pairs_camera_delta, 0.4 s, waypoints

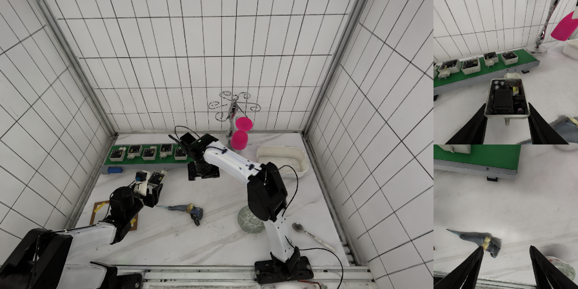R -53 134 847, -1 51 86, 99 -11 8, 73. L -266 171 858, 31 -43 85, 95 23 -23, 59. Camera 860, -2 -67 -74

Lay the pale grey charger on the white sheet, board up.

R: position x=-31 y=+34 z=-13 rotation rx=+10.4 ry=-25.8 rz=-18.0 grip=-2 | L: position x=-102 y=+59 z=-17 rotation rx=-1.0 ry=+4.5 rz=+5.1 grip=-14
